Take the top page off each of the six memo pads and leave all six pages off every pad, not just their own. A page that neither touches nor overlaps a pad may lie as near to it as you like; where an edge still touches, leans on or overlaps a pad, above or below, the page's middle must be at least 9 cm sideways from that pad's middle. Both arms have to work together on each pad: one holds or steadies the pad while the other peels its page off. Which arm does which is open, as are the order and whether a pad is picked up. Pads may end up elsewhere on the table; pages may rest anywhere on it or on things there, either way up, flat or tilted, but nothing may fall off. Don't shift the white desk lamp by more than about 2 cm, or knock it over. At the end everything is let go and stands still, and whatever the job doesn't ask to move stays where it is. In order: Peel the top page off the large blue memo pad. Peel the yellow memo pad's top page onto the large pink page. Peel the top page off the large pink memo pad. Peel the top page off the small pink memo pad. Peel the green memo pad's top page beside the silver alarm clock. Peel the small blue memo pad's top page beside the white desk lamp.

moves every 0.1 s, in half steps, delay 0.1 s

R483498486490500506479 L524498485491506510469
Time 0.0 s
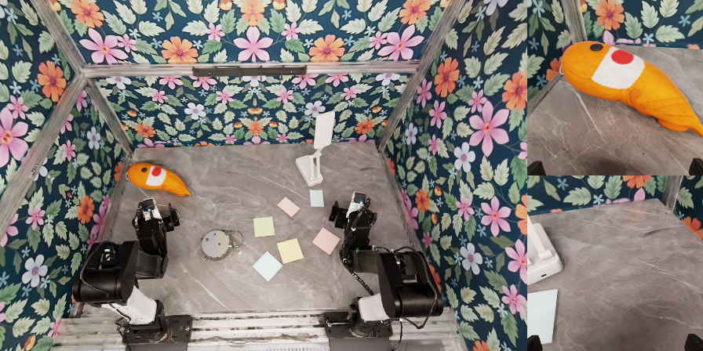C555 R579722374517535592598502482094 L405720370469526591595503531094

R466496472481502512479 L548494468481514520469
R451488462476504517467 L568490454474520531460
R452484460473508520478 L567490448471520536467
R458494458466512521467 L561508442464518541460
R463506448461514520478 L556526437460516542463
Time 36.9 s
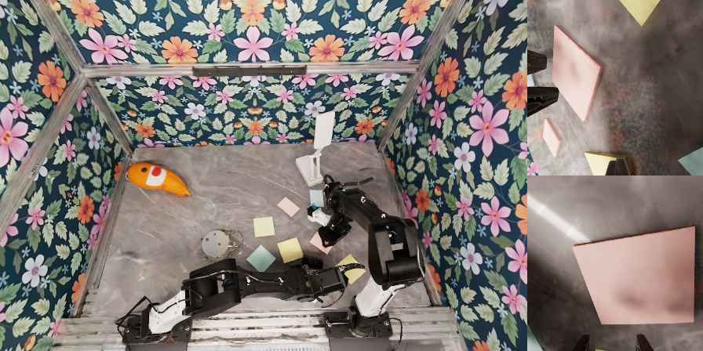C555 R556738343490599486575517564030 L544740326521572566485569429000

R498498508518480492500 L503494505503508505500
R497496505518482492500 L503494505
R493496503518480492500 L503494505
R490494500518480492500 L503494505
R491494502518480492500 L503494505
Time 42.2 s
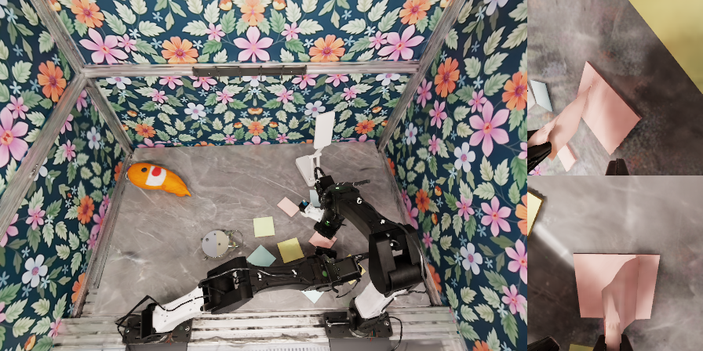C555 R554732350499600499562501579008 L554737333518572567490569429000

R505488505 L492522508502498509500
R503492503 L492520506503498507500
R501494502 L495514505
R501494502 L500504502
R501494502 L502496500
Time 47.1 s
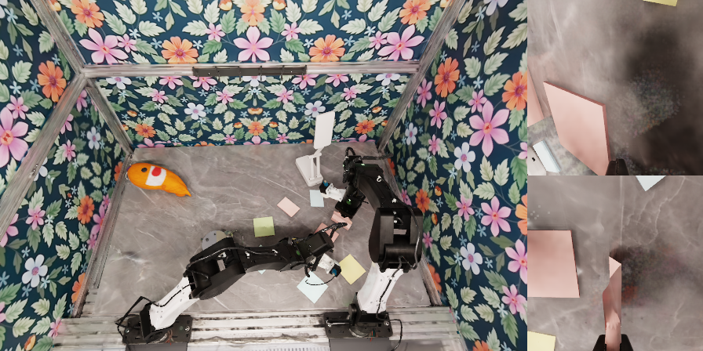C555 R574732369498600498562503578008 L550745341542578547450563441002

R538558556505496497493 L493394550485460468518
R538552558505496497493 L494390562482454461509
R535546551505496497493 L494388570483448459516
R529542544505496497493 L494388570481448459510
R520520527503496497523 L497388567483448459506
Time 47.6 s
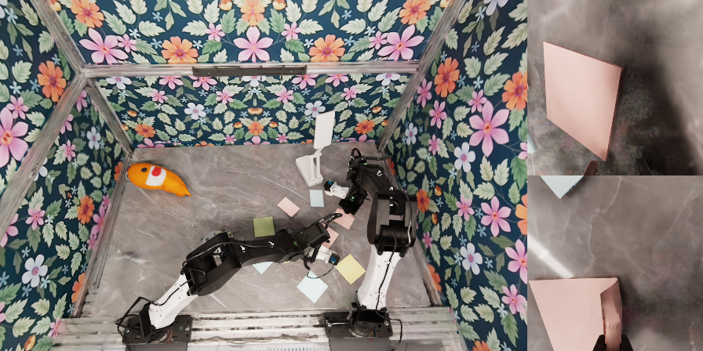C555 R580742377497600498562504579008 L546743346538582543467556424027

R519510525505498495523 L496392563482448461500
R516478518503500495518 L494400562482448463500
R510442509 L491406564482446463500
R507432504 L489414565481446465500
R506436493 L487424565481446467500
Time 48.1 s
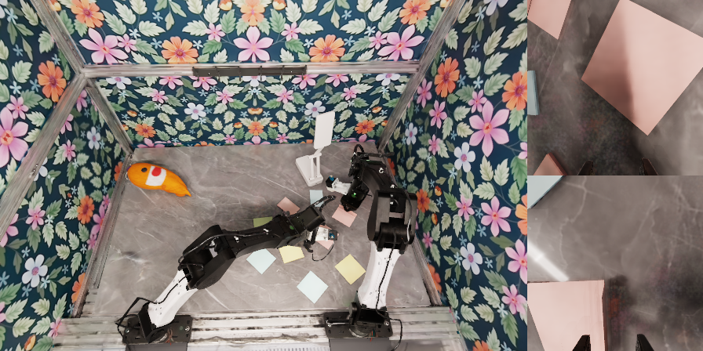C555 R582740382497600501561501579030 L543738354537584540498544410030

R487450478499510504500 L485434564481446469500
R467456472503522513500 L486444562480446471500
R451458472509532523500 L482460560479446475500
R438458473512540529500 L480470559479444477500
R435464481513542534500 L481476557481444477500
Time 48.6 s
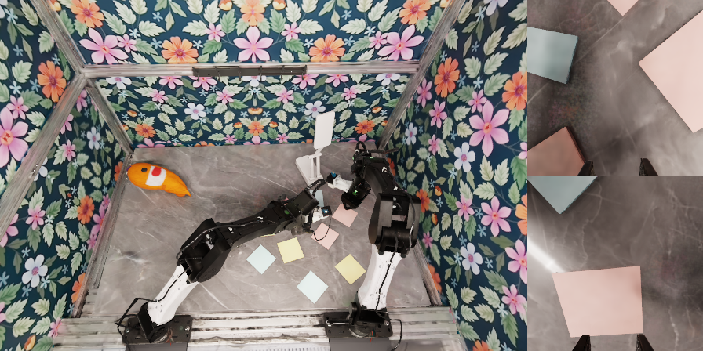C555 R579734379491600502568505574030 L540734363537586537530527408030

R431468486512544536500 L483476558481444477500
R427474487510544537500 L483478558483444478500
R425476489507544539500 L485478558483444478500
R422476490507542539500 L485482556485444478500
R422476492507542541500 L485484556484442480500
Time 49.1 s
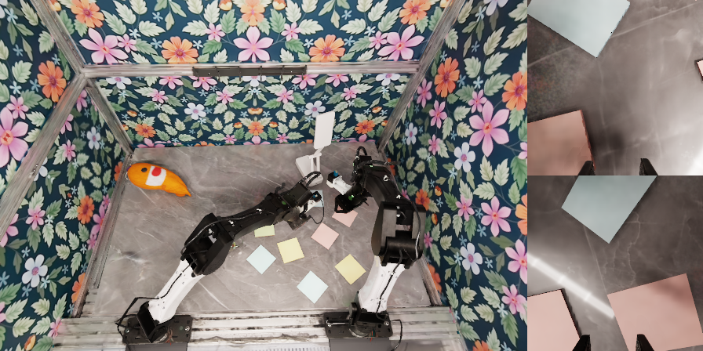C555 R568733374471595509583520552030 L535740371533589531560506420030

R424478493507542541500 L491474547491456484500
R424480493507540543500 L497464538501470488500
R427488495505540542485 L500456529506482491500
R429492498504538544485 L504450528510488492500
R434496503503536542477 L503450530512490493500
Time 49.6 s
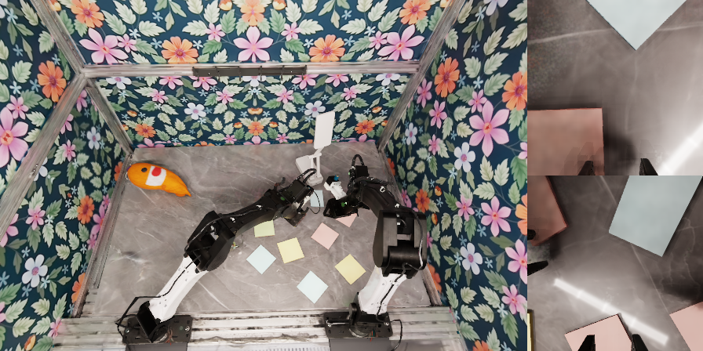C555 R558734370456588516587538533020 L533743374531591529572498430030

R443496505504532538485 L505450530512492493500
R451492509506526534500 L504452528512492493500
R464484512509518525500 L502460525512494494500
R468480513510514521500 L498470518509496498500
R470480514508512518500 L499472514509498498500
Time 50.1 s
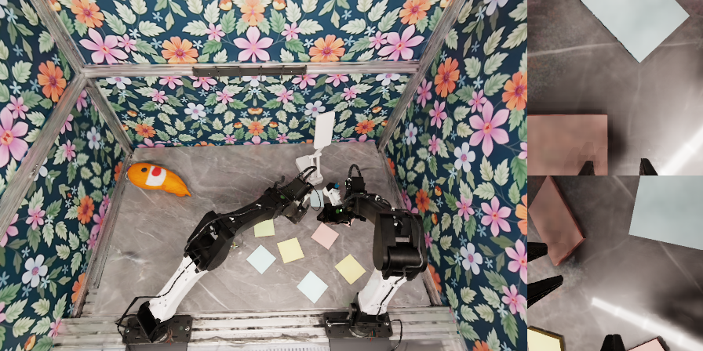C555 R551739368444580522583554516000 L533740376531590531574498433030

R470486505506510518500 L504472509507498496500
R471488501504510517500 L505476505505500497500
R471490501504510517500 L505478503
R471490501504510517500 L504484501
R477488503505506513500 L502492499
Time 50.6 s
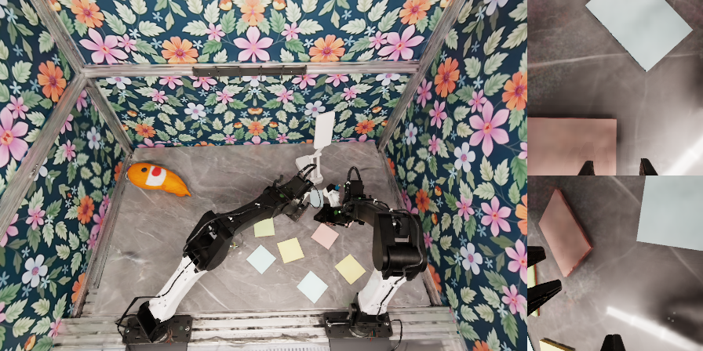C555 R548740369439575526579561509000 L533737377532588534575499433030

R481484504506504510500
R485482505507500506500
R485484501507500506500 L500504498
R486486499505498503500 L500504498
R488486497505498503500 L500504498
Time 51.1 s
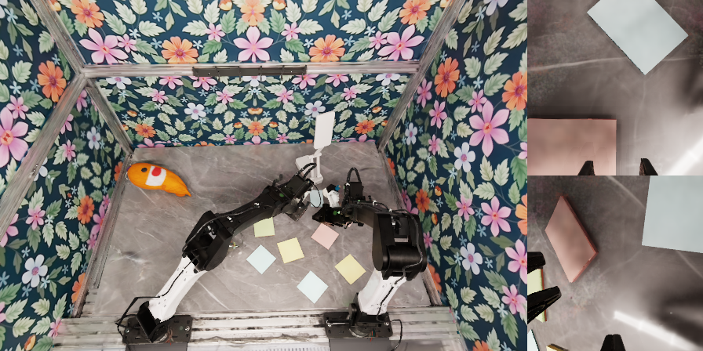C555 R547740369437572528577564507000 L534736378532588535575499433030

R490486500 L500504498
R494488501 L500504498
R498492501 L500504498
L500504498
L500504498
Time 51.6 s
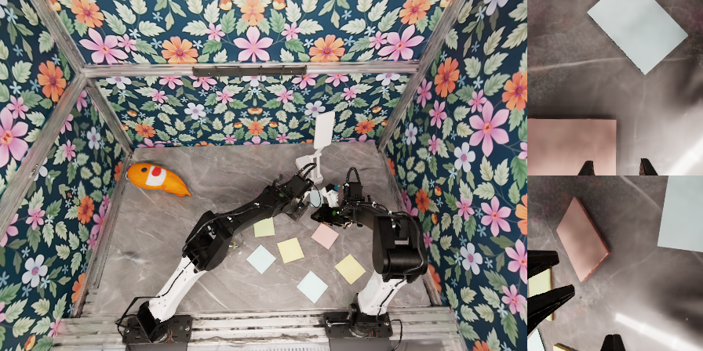C555 R545738369436571530576565510000 L534736378532588535575499433030

L500504498
L500504498
L500504498
L500504498
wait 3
L497524505
L495544513
L495552511
L494562509
L489566504
L486566499495502505500
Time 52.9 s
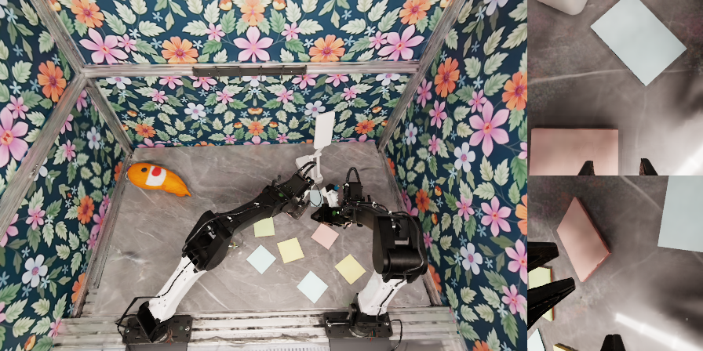C555 R545738369436571530576565510000 L535736380535586537575499433030

L486564497492502506500
L486560497492500506500
L488554497494500507500
L488554497494500507500
L486550497494500507500
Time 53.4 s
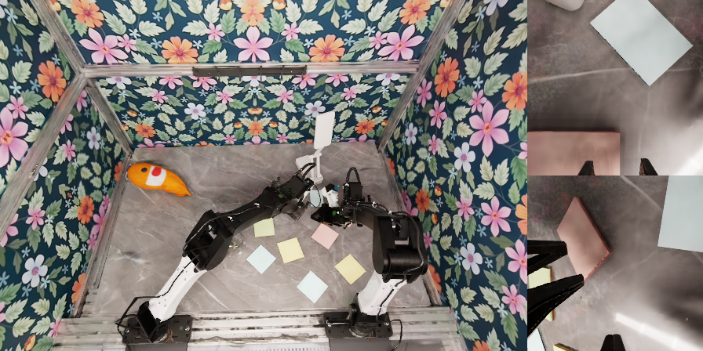C555 R545738369436571530576565510000 L534739380534586537574499433030

L488536497495500505500
L494516499498500501470
L498504500498500500470
L497506495498500501487
L497504495498500501493
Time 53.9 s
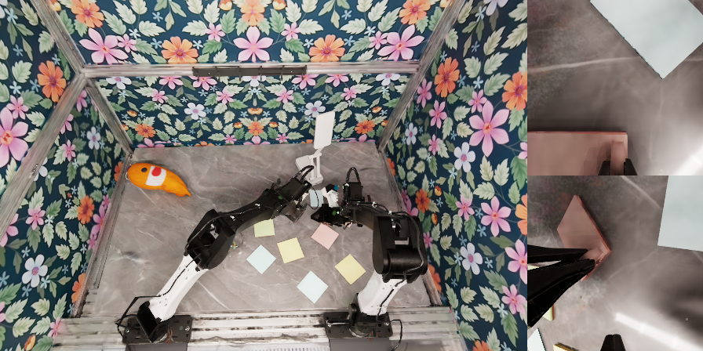C555 R545738369436571529576565510000 L533743380533587536574499433008

L497504495498500501493
L497504495498500501493
L497478495
L495452497
L487430505
L482408516
L482408527
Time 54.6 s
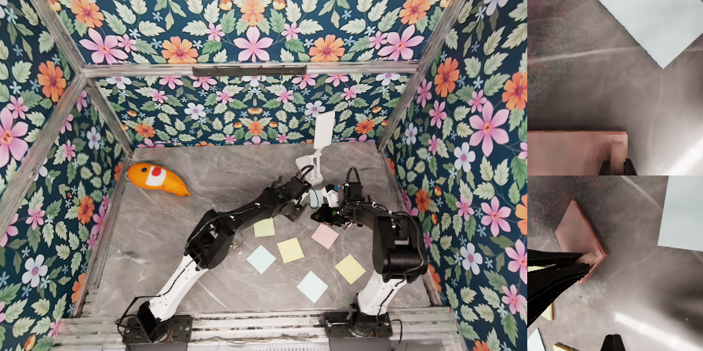C555 R545738369436571529576565510000 L532742379531589533574499433008

L483416529507500496493
L485432521507502496493
L492434517507502496493
L500428518508502492493
L501424521510502490493
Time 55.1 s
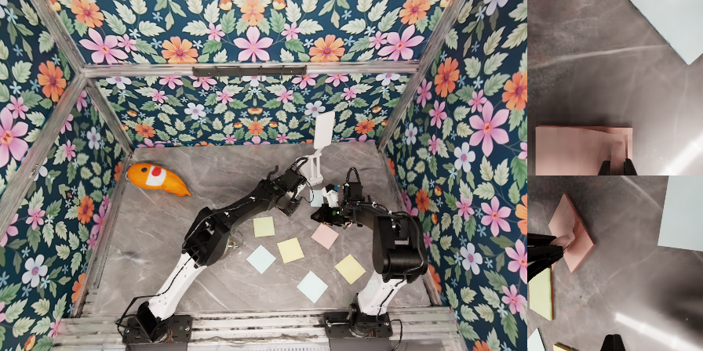C555 R545738369436571529576565510000 L527739382528591531575499434008

L500422525510502490493
L501424523510500490493
L506424520510500490493
L510428517510500490493
L513430513510502490493
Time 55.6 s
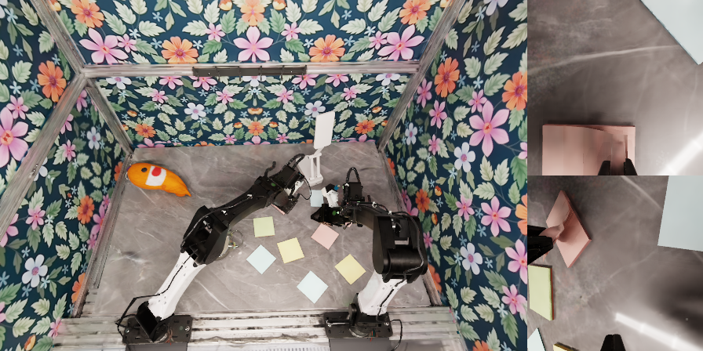C555 R545738369436571529576565510000 L525737384528591530575499434008

L514432511510502490493
L512436511510502490493
L510442510510500492493
L508446508510500492493
L506456508508500494493
